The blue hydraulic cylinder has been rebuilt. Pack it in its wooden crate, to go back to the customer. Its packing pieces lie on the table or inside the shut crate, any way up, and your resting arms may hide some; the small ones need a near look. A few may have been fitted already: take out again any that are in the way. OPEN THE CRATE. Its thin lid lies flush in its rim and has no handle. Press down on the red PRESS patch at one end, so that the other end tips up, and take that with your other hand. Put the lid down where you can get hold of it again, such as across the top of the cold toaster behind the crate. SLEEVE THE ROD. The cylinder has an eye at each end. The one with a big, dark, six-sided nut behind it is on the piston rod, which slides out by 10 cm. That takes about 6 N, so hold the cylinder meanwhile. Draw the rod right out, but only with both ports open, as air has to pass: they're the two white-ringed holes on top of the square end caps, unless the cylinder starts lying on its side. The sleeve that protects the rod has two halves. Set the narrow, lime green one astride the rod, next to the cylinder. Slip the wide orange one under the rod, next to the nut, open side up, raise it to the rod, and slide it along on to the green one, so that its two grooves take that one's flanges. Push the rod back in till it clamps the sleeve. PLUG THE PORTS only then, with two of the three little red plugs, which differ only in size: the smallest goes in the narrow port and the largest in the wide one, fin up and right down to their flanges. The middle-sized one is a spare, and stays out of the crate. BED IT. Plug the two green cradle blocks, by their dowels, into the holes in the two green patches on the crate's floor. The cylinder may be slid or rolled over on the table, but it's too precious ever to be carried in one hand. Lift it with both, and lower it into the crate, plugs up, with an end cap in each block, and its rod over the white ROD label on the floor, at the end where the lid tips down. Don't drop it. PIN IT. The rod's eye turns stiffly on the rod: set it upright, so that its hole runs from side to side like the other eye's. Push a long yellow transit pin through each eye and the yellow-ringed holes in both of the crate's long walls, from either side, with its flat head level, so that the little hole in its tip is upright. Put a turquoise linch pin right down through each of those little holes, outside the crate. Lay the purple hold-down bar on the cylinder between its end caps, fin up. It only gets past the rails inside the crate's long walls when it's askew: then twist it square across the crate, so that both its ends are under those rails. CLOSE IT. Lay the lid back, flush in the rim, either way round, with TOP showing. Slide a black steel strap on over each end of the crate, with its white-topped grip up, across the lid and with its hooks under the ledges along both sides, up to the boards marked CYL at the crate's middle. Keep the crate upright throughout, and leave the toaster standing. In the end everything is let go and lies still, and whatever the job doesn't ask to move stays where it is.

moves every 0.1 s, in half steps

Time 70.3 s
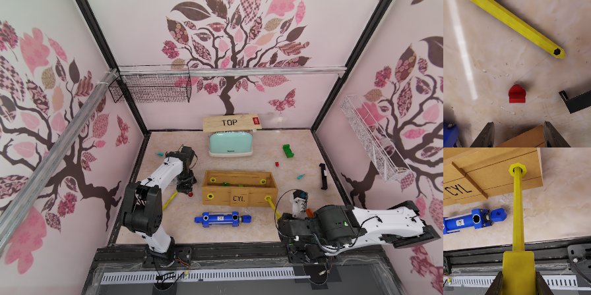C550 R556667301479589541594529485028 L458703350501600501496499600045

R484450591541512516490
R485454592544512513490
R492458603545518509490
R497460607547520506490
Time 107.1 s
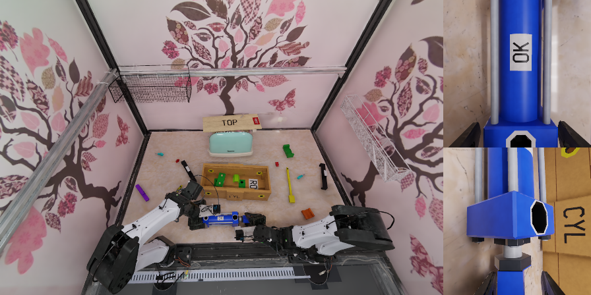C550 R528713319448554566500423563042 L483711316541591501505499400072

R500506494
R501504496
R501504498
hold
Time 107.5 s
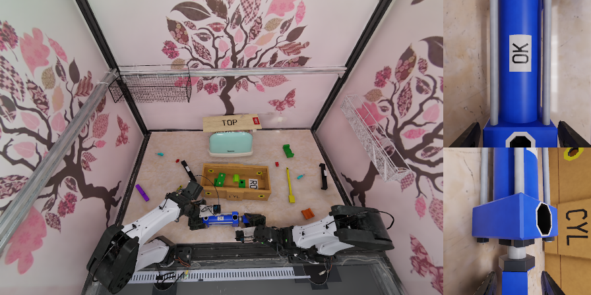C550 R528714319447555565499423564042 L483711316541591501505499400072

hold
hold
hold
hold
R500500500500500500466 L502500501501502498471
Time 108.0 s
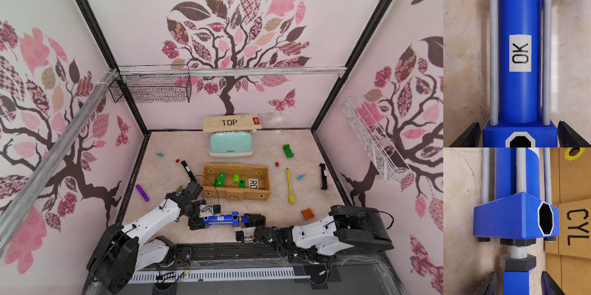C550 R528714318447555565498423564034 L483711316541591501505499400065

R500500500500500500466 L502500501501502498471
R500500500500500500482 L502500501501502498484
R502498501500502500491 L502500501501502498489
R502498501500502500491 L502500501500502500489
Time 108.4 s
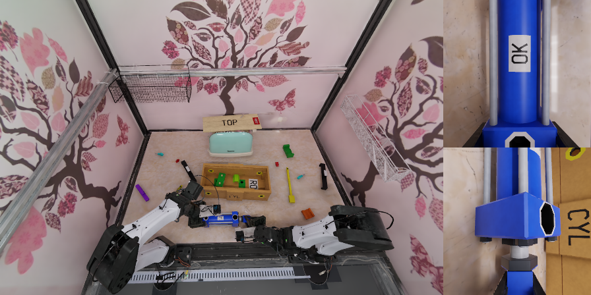C550 R528714318447555565498423564018 L483711316541591501505499400054

R502498501500502500491 L502500501500500500489
R513504497484500497490
R526512493467498496490 L502502501
R538512492457496492490
R546512489454496493490
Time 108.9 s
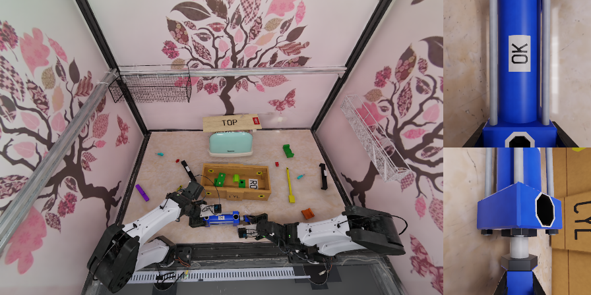C550 R531714319447563556497432573018 L484711317542591502505499400054

R546512486452494491490 L495502496
R544510485451494493490 L494502495
R543510483450494492490 L495502496
R544508482451492493490 L495500496
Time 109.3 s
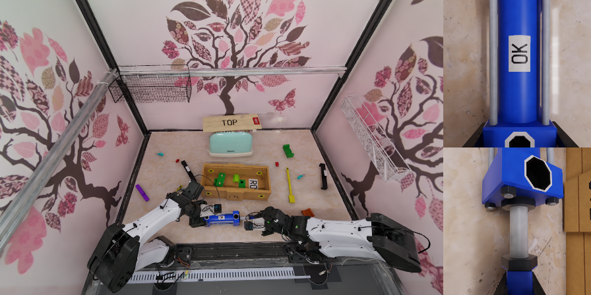C550 R538714319447575540497451587018 L484711317542591502505500400054

R545508483450494495490 L495500496
R548508483448494493490 L495500496
R547508487451496493490 L495500496
R546506489457498492490 L495500496
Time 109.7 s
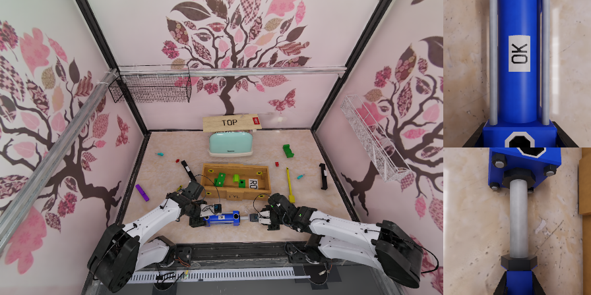C550 R543714319447582521497473596018 L484711317542591502505500400054

R540506492464500493490 L495500496
R530504492477500494490 L495500496
R528504492480500493490 L495500496
R529504493478500492490 L495500496
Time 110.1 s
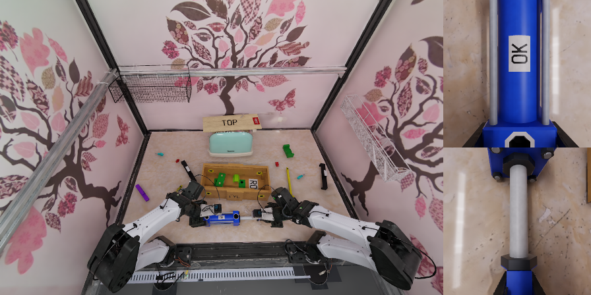C550 R547714319447584511497485599018 L484711317542591502505500400054

R532506493475500492490 L495500496
R533504491475500492490 L495500496
R533504491476500491490 L495500496
R528504492482500493490 L495502496
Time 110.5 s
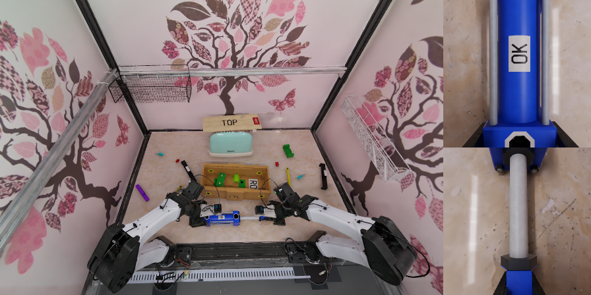C550 R549714319447585502497496600018 L484711317542591502505500400054

R523504491488500493490 L495502496
R519504493494500492490 L495502496
R516504493494500492490 L495502496
R518504494495500491490 L495502496
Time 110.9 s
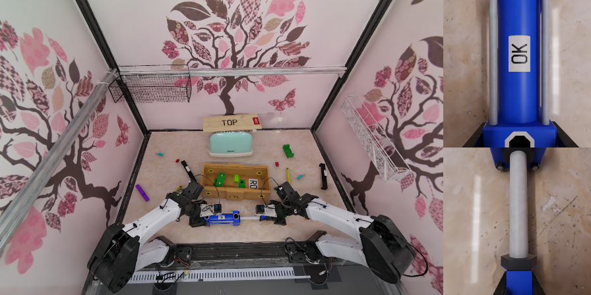C550 R550714319447585500497497600018 L484711317542591502504500400054

R518504494495500491490 L495502496
R515504494496500492490 L495502496
R512504495498500493490 L497502495
R509504495498498493490 L497502495
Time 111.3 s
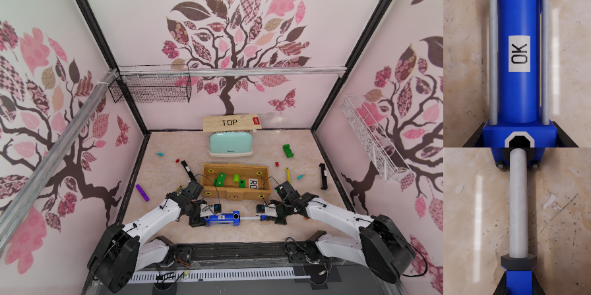C550 R550714319447585499497499600018 L484711317543590502504500400054

R509504495500498494490 L495502496
R508504496 L495502496
R508506496 L497502497
R507506498
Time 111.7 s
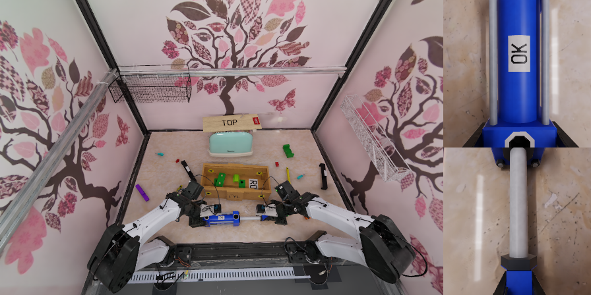C550 R551714319448585499497499600018 L484711317542591501504500400054

R507506498
R507506498
R507506498
R507506498
R507504498
R505504497
R505506497
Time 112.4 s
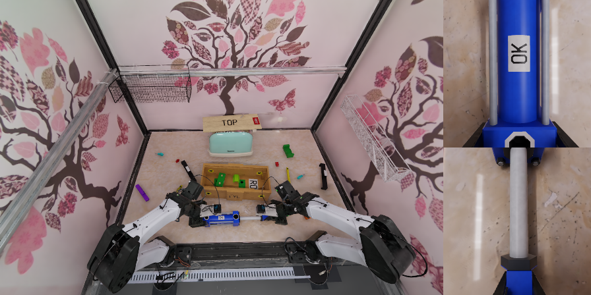C550 R551714319448585499496499600018 L484711317542591501504500400054

R504504498
R504504498
R503504497
R503504497
R503504497
R503504497
R503504497
R503504497
R503504497
R503504497
R503504497
R501498498498502499522
R500494497498502499522
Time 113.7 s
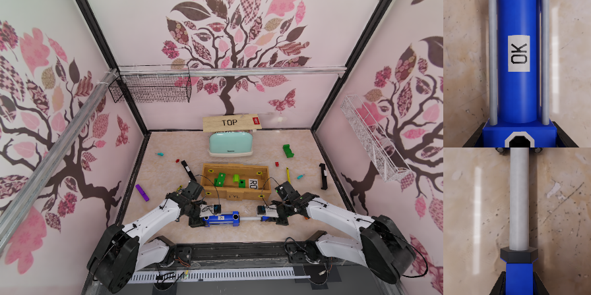C550 R555716318455590499496499600030 L483711317542591501504500400054

R500476497497500503517
R476446504498498522500
R474416515495506527500 L503500503
R475392526494514529500 L503500503
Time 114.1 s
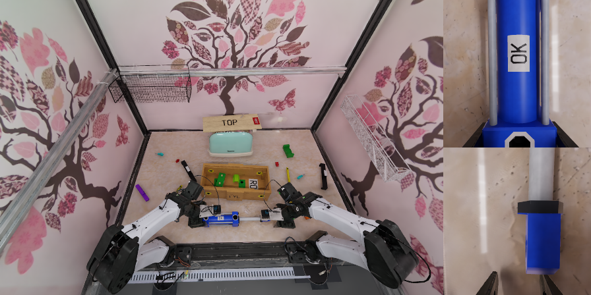C550 R562715316466594497497502600039 L483711316541591501503500400054

R462362549494528523500 L503500503
R447344560490538518500 L503500503
R443378546490532521500 L503500503
R440392546489540519500 L503500503
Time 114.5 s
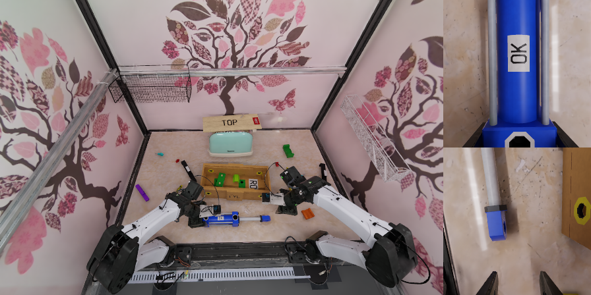C550 R562698324471596502509501600039 L483711316541591501503500400054

R440400541487548515500
R428394557492556516500 L503500503
R421394572499562520500 L503500503
R424416569499564520500
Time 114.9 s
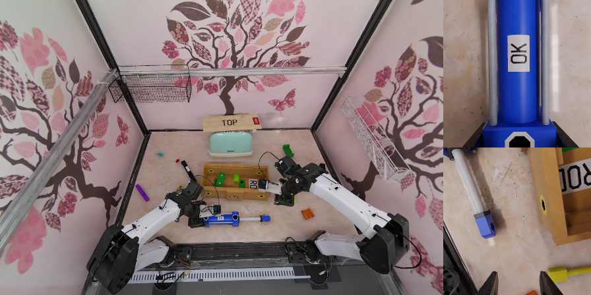C550 R560686331481598506530500595039 L483711316541591501503500400054

R422430568499566520500
R415440570502566523500 L502500504
R411444572505568525500 L502500504
R406448575510568529500 L502500504
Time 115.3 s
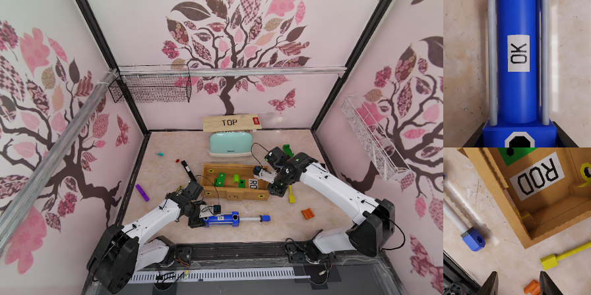C550 R556681340492599513554493584039 L483711316541591501503500400054

R402452577513568532500 L503500503
R397458576516568534500 L503500503
R393462575516568537500 L503500503
R389470574519568539500 L502500504
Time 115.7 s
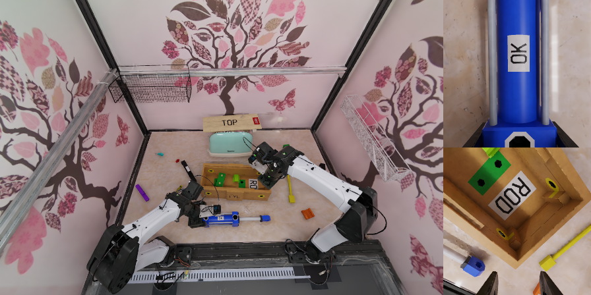C550 R550679349502598522574484565039 L483711316541591501503500400054

R385476576522566542500 L502500504
R382486573524566546500 L503500503
R377492575527566549500
R373502574527564552500
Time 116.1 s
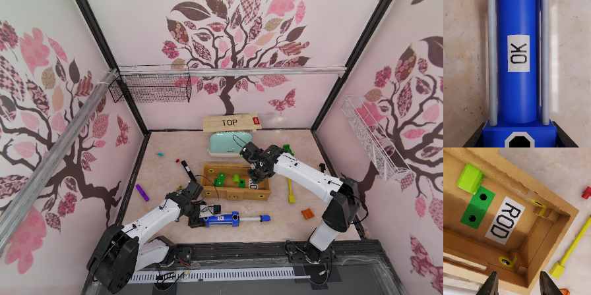C550 R542682356510594531588477542039 L483711316541591501503500400054

R370510571530564554500 L502500504
R374522564529558556500 L502500504
R378524555526552556500 L502500504
R386522548523544556500 L503500503
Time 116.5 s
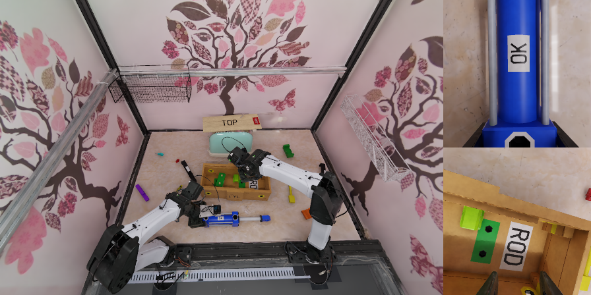C550 R534689362515590541595476518039 L483711316541591501503500400054

R403508538516532553500
R408508532514528551500
R412508528513524550500
R410514524511520549500 L502500504
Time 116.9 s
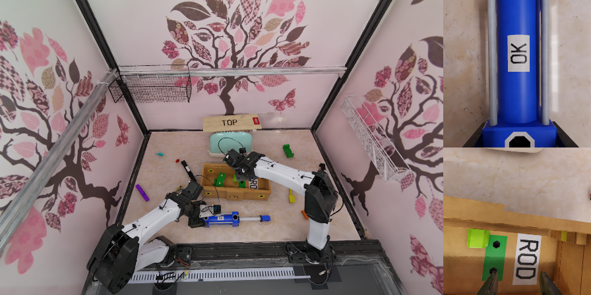C550 R531691365516587546598479506039 L483711316541591501503500400054

R412518521508518546500 L502500504
R416518519506516546500
R419516518506514546500
R419514516506514546500
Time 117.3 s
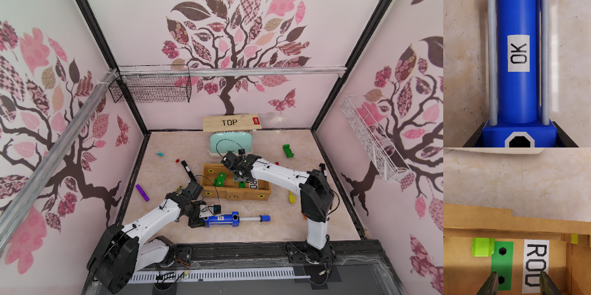C550 R529694366516586548598481501039 L483711316541591501503500400054

R419514516505512544500
R420512514505512544500
R424510512504510542500
R427504512501508543500
